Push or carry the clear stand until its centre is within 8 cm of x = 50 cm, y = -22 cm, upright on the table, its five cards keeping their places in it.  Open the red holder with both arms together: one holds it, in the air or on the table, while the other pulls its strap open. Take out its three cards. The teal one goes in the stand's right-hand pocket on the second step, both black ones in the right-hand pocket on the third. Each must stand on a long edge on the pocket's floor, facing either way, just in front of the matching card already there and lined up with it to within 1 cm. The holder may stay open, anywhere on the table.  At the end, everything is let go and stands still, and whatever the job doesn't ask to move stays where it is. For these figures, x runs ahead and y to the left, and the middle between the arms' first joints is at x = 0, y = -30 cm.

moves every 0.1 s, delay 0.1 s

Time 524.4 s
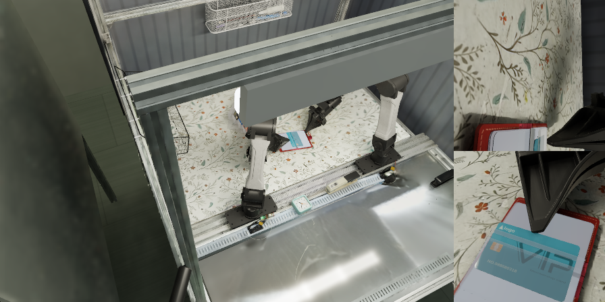C553 R590787498428549451444500583000 L571784486565533568533407514000

R506507504502501495500 L508501502
R506507504503501495500 L510500503
R506507504502501495500 L511499504
R505506503502501496500 L512498505
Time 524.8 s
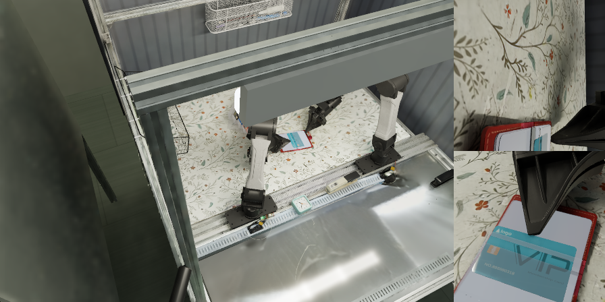C553 R591788498428550452444501583000 L572785485565534568534407515000

R505506504502501496500 L509497505
R505506504502501496500 L506496505
R505506504502501496500 L505496505
R505506504502501496500 L505496504
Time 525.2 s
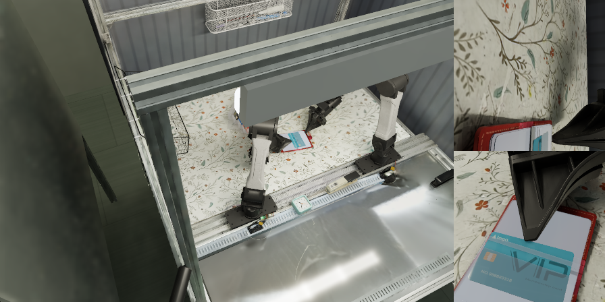C553 R591788498428550452444501583000 L574785485565535568534407515000

R505506504502501496500 L504496504
R505506504502501496500 L504496504
R505506504502501496500 L504496504
R505506504502501496500 L503496504
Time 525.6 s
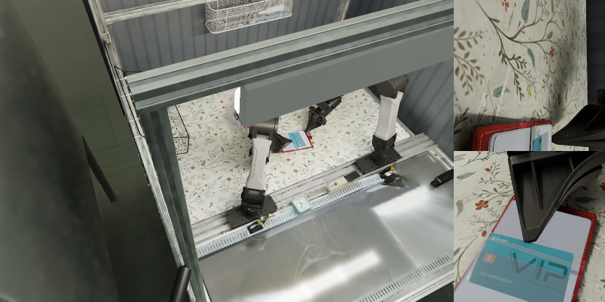C553 R591788498428550452444501583000 L574785485565535568534407515000

R505506504502501496500 L502496504
R505506504502501496500 L501496503
R505506504502501496500 L500497503
R505506504502501496500 L500497503
